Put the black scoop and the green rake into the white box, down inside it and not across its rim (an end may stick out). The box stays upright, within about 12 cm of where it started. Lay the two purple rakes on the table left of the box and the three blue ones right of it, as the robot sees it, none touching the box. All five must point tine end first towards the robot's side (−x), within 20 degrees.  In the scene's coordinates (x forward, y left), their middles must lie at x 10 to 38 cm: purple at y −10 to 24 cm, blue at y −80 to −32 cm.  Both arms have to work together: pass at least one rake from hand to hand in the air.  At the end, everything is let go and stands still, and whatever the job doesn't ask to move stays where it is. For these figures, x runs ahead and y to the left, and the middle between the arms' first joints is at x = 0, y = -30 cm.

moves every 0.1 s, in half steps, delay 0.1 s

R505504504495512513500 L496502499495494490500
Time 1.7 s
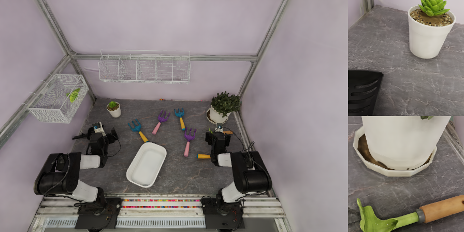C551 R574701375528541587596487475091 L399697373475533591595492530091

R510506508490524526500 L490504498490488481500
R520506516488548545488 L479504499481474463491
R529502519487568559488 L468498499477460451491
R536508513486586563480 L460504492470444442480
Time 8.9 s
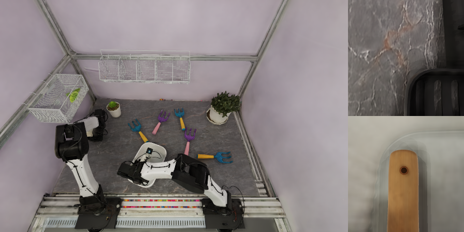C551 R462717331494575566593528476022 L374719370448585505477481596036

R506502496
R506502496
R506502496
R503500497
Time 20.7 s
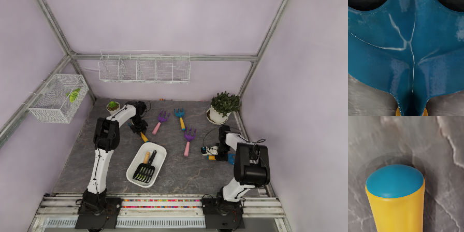C551 R573721340501600499512501599022 L451721380510598485580501560021

R497498501500500500478 L499498502500500500480
R497498501500500500478 L499498502500500500480
R497486501 L499478502500504500490
R497472501 L499460502502506501490
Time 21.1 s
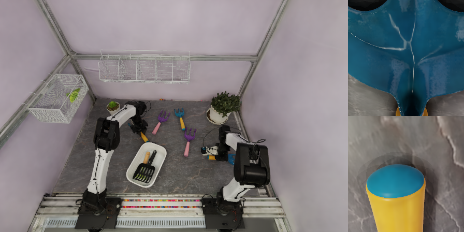C551 R573721340501600499512501599022 L451721380510598485580501560021

R499460502500510500490 L504450508507532498490
R501450504502518501490 L507452509510556495490
R500454506503536499490 L515456512515588495490
R499458508503550499490 L522464510517612494490
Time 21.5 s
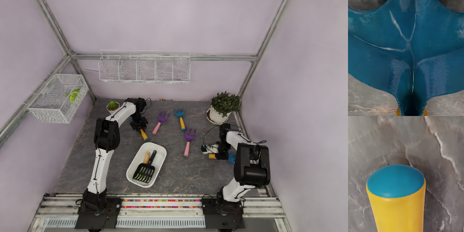C551 R573717341500600498515502599022 L452715383511599488587497548021

R500470511503568499490 L530474507518628496490
R501476515501582498490 L535478504518638496490
R501482520501592498490 L542476501520640499490
R500486523501598498490 L550472497522642499490
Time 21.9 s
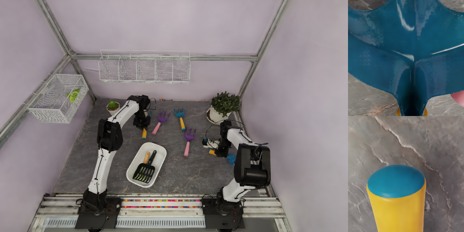C551 R573713344500600499544501590022 L457711385508599492599491492021

R501492522501600498490 L563466485522642499490
R499494519500602500490 L577460477521644501490
R499496519501602498490 L595446460521644501490
R499500519501602498490 L610436449523642502490
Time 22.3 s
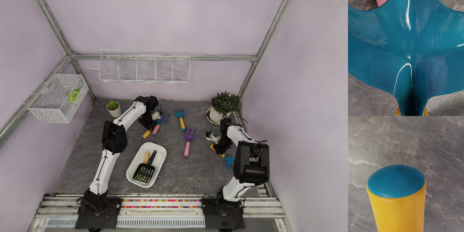C551 R573712347500600499579501561022 L468708382504600496572494431021

R500504517501596498490 L621438425520642503490
R499508515501588498490 L624434411520640503490
R499514515503572499490 L617436402522638504490
R500520517503560497490 L609438399523636502490
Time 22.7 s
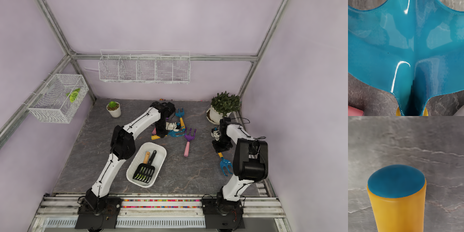C551 R573714348500600497598501521022 L488706368499600499509499400021

R500526517505540498490 L591456401523634502490
R501532515506526496490 L579478405520634503490
R500530511506516496490 L566504413519634505490
R500530506505510498490 L562518418519634505490
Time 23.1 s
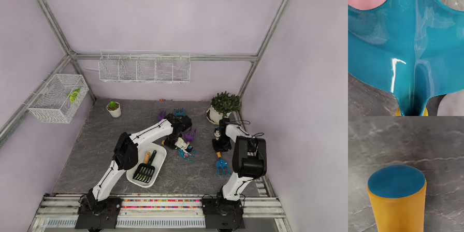C551 R573717350499600497600501502022 L503705349495600505444501417021

R501522504503506497490 L555526426518630504490
R501514504 L554530434518624504490
R501508504 L546526457515598499490
R499506502 L536524477513574494490
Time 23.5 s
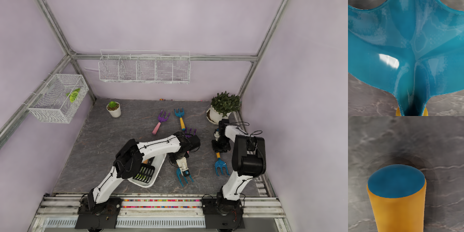C551 R573720350499600498600501500022 L509716333491599511406495466021

R500506500 L527514497510544491490
R500506500 L519508507509526488490
L518496509507514488490
L511494504503508491490
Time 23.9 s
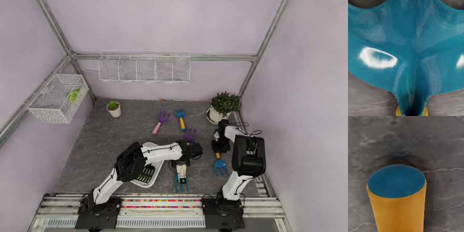C551 R573720350499600498600501499022 L512721330493598516401495488021

L509492503503506492490
L505492504500504494490
L503492503500502494490
L501492503
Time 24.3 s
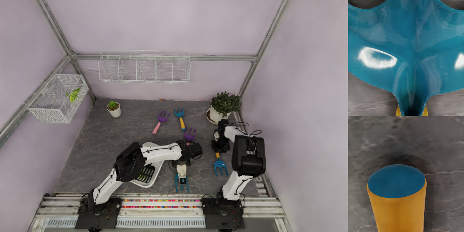C551 R573721350499600499600501499022 L513721331496598517400497490021

L500492500
L501492498
L500492500
L500492500
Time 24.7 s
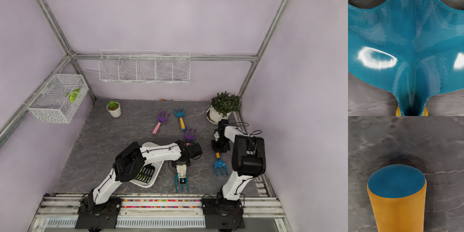C551 R573721350500600499600500499022 L513721331497598518400499491021

L501492498
L501492498
L501494498
L500494500
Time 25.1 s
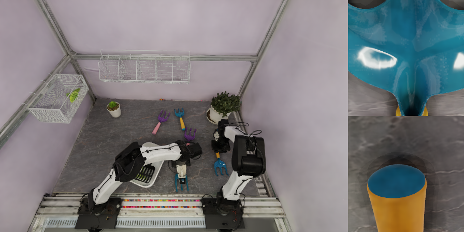C551 R573721350500600499600500499022 L513721331498598517400499492021

L500494500
L499494502
L500496500
hold
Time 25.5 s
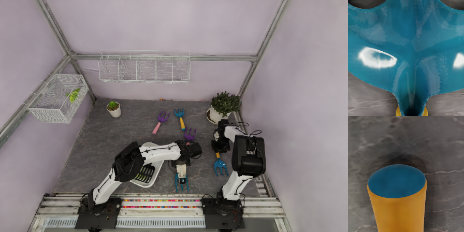C551 R573721350500600499600500499022 L514721331498599517400500491021

hold
hold
R499500497500500500530 L500498500502500501532
R499500497500500500530 L500498500502500501532
R500500500500500500525 L502498501502500501526
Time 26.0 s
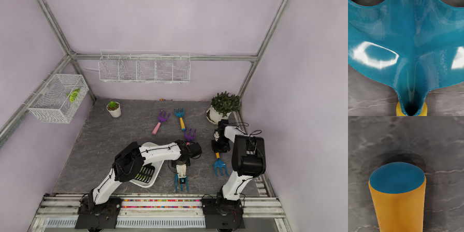C551 R573721350500600499600500499038 L513720331498599517400499491038

L502500501
hold
L501502504
L501502504
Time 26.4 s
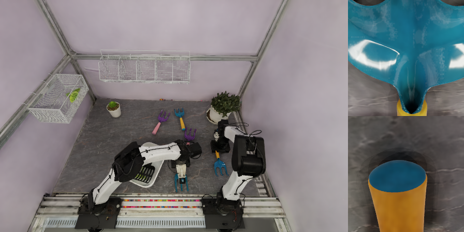C551 R573721350500600498600500499050 L513720331498599517400499491051

R501470503 L501484503
R499442502 L502466501
R483426513518506498500 L496440499501496498500
R463418527538512495500 L489420496501492498500
R424434555551518493500 L462406494499480496500
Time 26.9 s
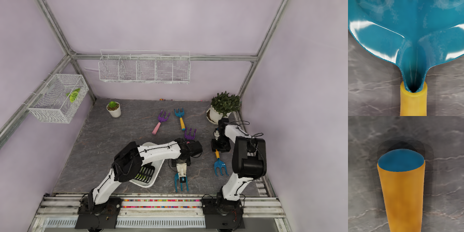C551 R572715350501600501600499498050 L513715331498598518400500491051

R398458580556524493500 L438402494498468493500
R391480613543522494500 L411416493496458492500
R393486636531522496500 L392434493493450491500
R399486655517520500505 L384458492490450492500
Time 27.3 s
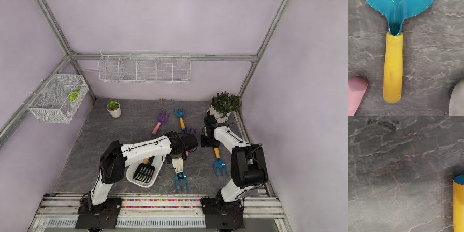C551 R554709359505598520600496496050 L505698331502598520403506478051

R397480658511516500505 L385472490491452490500
R390480639502510501500 L387486489491454490500
R383486615496508499500 L388494491491454488500
R374494584495508496500 L392504493492456486500
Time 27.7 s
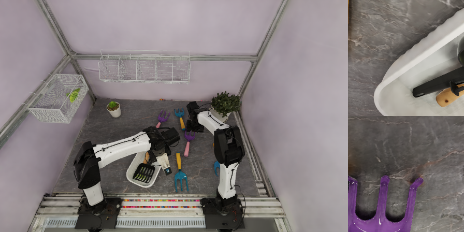C551 R535707385505597526600497493055 L484691331500598518411509454051

R367498560498510495500 L393510495493456485500
R360502528509514493500 L396520494494456483500
R356504509518518492500 L400526495494456483500
R356508486531524490500 L403532497494458483500
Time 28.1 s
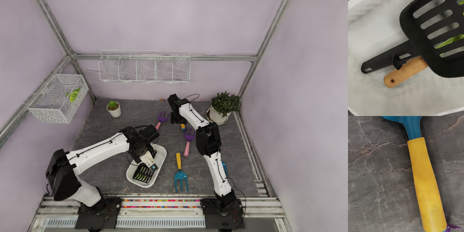C551 R510706397505596529600497492055 L463691330501599516426512434051

R355508483543528492500 L407536498494458483500
R367514479551530493500 L419536500494464483500
R376514491560532499500 L432536499495470485500
R413520511554530503500 L453530500495480485500
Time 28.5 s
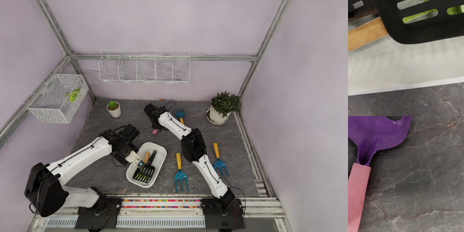C551 R484709389512590543599493487055 L445695329503599514445513418051

R445526527547526505500 L467528498496486488500
R480534542534522506500 L487520500497494490500
R504542553526518505500 L502516501498500493500
R511546545516514502500 L511512500498504493500
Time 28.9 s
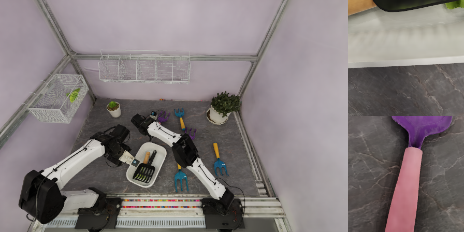C551 R473714387514581557598497480055 L437698329504599514454514412051

R512548538513510500500 L511512500498504495500
R508534531510508502500 L510512497496502494500
R506518524510506502500 L510512497496502494500
R507508522508506501500 L507512498
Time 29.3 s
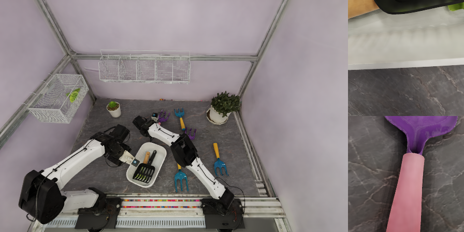C551 R473719390516580558597498477055 L438698329506599514453515413051

R508506520508506501500 L504510499
R508506520508506501500 L502506501
R508506520508506501500 L500504500
R509506516506506500500
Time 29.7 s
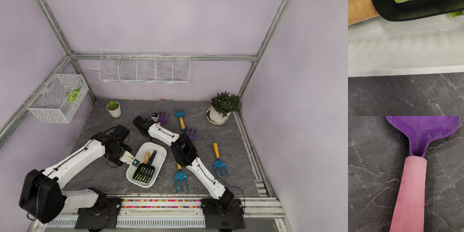C551 R473719391515579560597499477055 L439699329508599513453515413051

R509510510
R505510504
R503506499
R499502497
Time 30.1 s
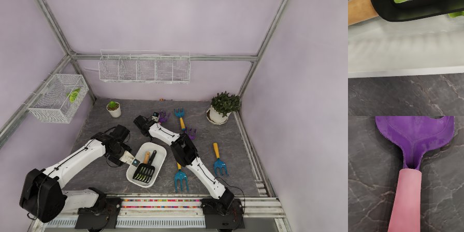C551 R474720393517577561597499474055 L439699329508599513453515413051

hold
R498496499
R496496499
R498496499
R498496499
R498496499
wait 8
R500496500500500500460
R500498500500500500460
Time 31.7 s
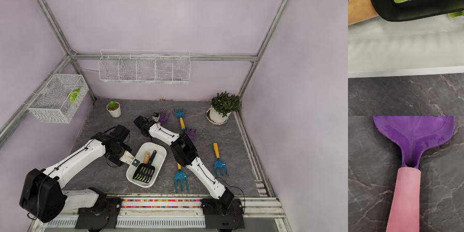C551 R475721392517577561597499474046 L439699329508599513453515413051

R499496502500500500462
R497498501500498500477
R497496501500498500477
R496498501500498500477
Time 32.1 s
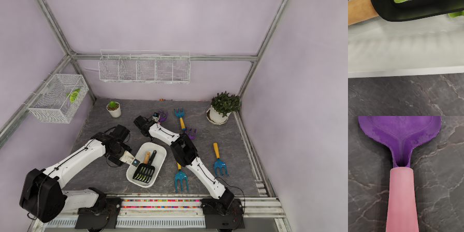C551 R475720392518577561596498474024 L439699329508599513453515413051

R495476490 L504496512510494484500
R495454479499500504490 L508492524518490468500
R491410454485498524490 L516484538531482439500
R482362434472498547490 L529474549540480414500
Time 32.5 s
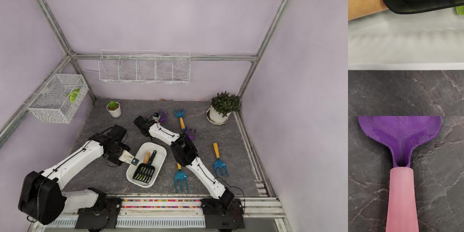C551 R476720391518578559596497474024 L437700331514598517460521411051

R469326416451498582490 L539462563547482396505
R459312415436500606490 L550450574550486386505
R458338410421498618490 L555432584551492384505
R465374410408496618490 L553414588552496387500
